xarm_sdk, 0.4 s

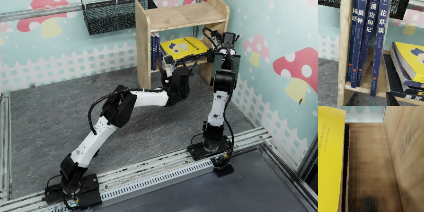R 403 -494 227, 87 -7 -48, -7 -100 2, 0. L 327 -208 252, 100 7 0, 7 -98 18, 29. Camera -726 236 1018, 70 -28 -66, -36 -93 1
right.set_servo_cartesian([403.3, -494.4, 227.2, 177.1, -61.0, -1.6])
right.set_gripper_position(0)
left.set_servo_cartesian([326.6, -207.7, 252.0, 88.4, -79.9, 95.7])
left.set_gripper_position(269)

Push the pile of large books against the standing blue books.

right.set_servo_cartesian([409.5, -499.2, 226.4, 176.1, -61.6, -2.3])
left.set_servo_cartesian([306.2, -213.7, 264.7, 87.4, -81.5, 92.8])
left.set_gripper_position(365)
